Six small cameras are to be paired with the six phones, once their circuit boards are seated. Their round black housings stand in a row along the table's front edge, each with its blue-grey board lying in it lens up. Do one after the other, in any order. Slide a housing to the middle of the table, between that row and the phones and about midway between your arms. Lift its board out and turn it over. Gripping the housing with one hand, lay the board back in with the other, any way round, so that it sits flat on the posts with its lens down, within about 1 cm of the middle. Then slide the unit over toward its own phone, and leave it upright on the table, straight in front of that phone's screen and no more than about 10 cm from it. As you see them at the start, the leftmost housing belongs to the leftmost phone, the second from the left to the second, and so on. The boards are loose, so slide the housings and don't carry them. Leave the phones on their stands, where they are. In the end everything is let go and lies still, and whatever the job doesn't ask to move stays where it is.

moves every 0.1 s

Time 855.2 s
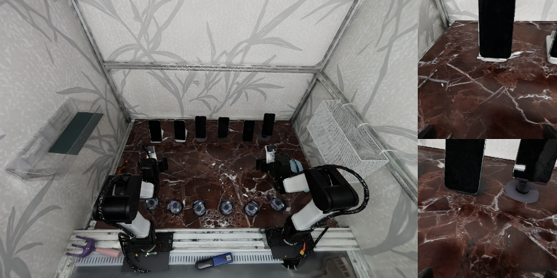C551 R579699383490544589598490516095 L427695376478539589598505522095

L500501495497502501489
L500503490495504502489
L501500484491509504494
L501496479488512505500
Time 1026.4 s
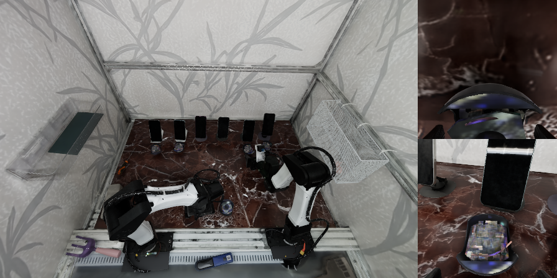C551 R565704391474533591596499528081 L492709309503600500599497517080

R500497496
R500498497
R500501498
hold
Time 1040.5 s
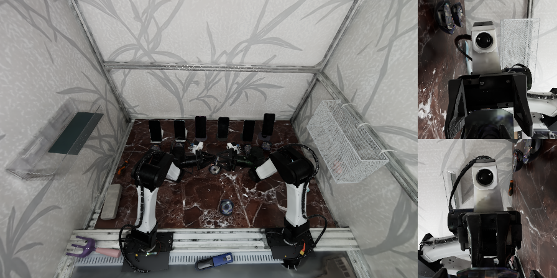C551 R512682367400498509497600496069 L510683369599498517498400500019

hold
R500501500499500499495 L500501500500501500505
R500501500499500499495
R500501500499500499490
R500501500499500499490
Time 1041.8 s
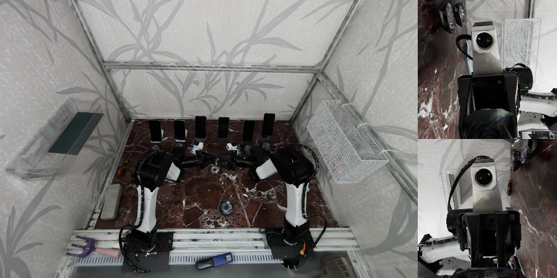C551 R511683367400499509498600495043 L510684369599498517498400501019

R500498500500500500495 L500498501
R500498499500499500495 L500498501
R500498499500499500505 L500498501
R502499497 L500497500500500500514
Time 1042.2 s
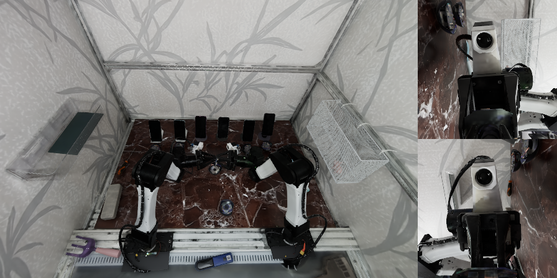C551 R511683368400499509498600495043 L510683369599498517498400500021

R505499496 L500497499500500500509
R506499496 L498498500
R507499495 L495498500
R511498493500499498500 L490495500503499501500
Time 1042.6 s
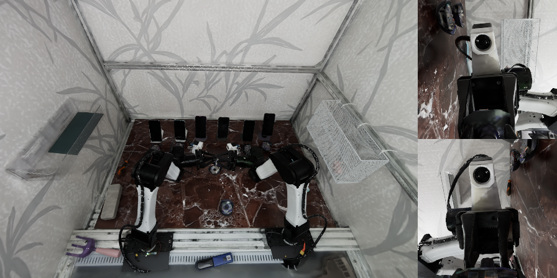C551 R511683367400499509498600495043 L509683370599498517498400500028

R514496493501500497500 L487492500506499503500
R512494499500502492500 L487495498511497507540
R506494505498505487500 L489498495514495511540
R501502504493505481500 L495505487517495515540
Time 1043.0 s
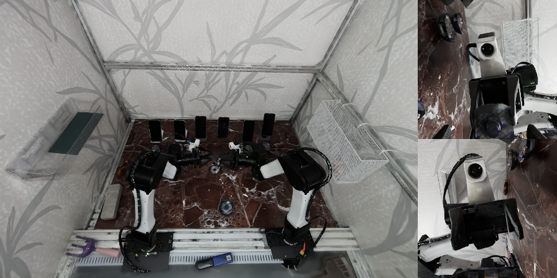C551 R514680366401504510504600496043 L505681371598500519502400491067

R499510504490505478500 L500512482518495517527
R500518502486506475500 L500517482519494519517
R501525499484506473500 L499519483520494520500
R504526498483506473500 L498519484520493521500
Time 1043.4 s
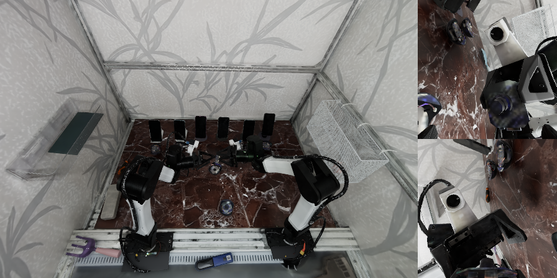C551 R512679369405528515526595486043 L504682366596512525519407470093

R505523498483507473500 L496518485521493521500
R507526498483507473500 L495518485521493521500
R507529497483506472500 L494518486521493521500
R508527497483506472500 L494518486521492521500
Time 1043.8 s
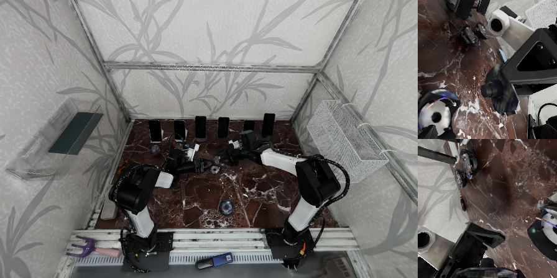C551 R512682370416552515547584473043 L503685362591522534537420453093

R508526497482507472500 L494517487522492521500
R509530496480508471500 L496515490523492521500
R510532494479509471500 L497513495524492520500
R511532494479509470500 L499518498523492520500
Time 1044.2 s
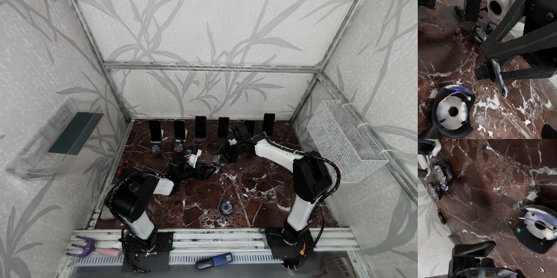C551 R511684371432572511564566460043 L503689359584530544553439441093

R512531493480509470500 L500523501523492521500
R511533492481509470500 L501523502524492520500
R511535489481509471500 L500524504524491520500
R510538488480509470500 L499521504524491520500
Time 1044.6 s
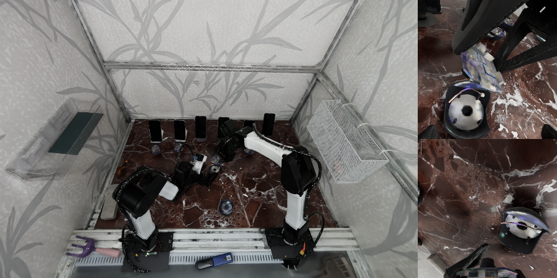C551 R510688371449586506574547451043 L505696359578535553563460433093

R510538487481510470500 L500516505525491519500
R511537487482510471500 L503508510526491516500
R512534486483509472500 L505505513524491514500
R514527487486508478500 L503499513519492509500
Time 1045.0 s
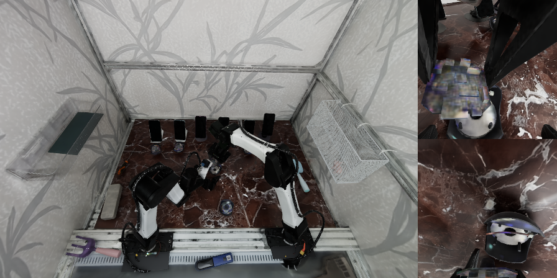C551 R508695370472596496579521442043 L508702360568535564571488431093

R515522489489507483500 L501497513514494506495
R516518488490506486500 L500498511510495503495
R513515492492505489500 L499504508506496503492
R509516493493504490500 L499508505504497503494
